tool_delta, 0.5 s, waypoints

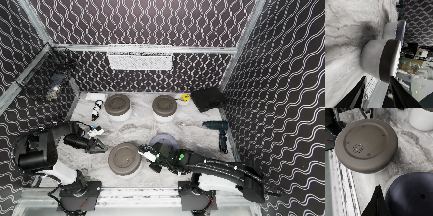R -49 769 265, -61 75 25, 38 0 93, 0. L -299 779 323, 87 48 -11, 47 -87 -12, 50. Camera 885, 2 78 62, 100 -3 0

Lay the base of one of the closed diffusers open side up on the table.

R508494506502506498500 L483513505492493495501
